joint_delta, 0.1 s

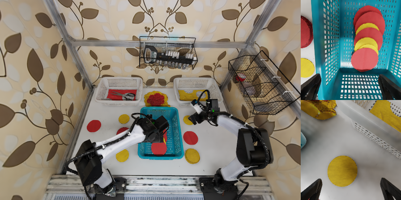R joints 2 96 57 -15 -15 -29, 409 -240 84, 55 29 -79, 56 -82 9, 93. L joints -53 90 75 -65 -13 -54, 219 71 145, 28 -2 -96, 2 -100 2, 93. Camera -99 76 900, 62 -1 -79, -1 -100 0

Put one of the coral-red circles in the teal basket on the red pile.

R514558582383493444500 L464563533469561455500
